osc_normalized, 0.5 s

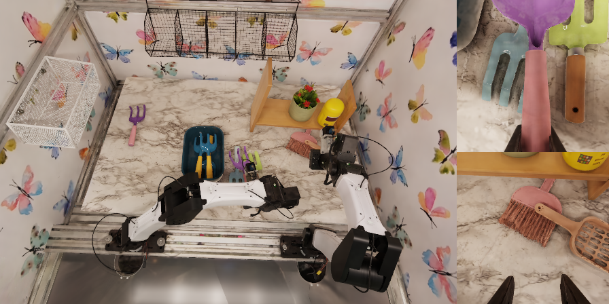R 301 -335 128, 63 2 -78, 2 -100 -1, 46. L 172 -96 57, 45 16 -88, 27 -96 -4, 24. Camera -126 -6 914, 48 0 -88, 3 -100 2

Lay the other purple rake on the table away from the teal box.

[0.000, 0.000, 0.000, 0.000, 0.000, 0.000, 0.01, 0.009, 0.007, 0.033, 0.000, 0.003, 0.007, 0.62]
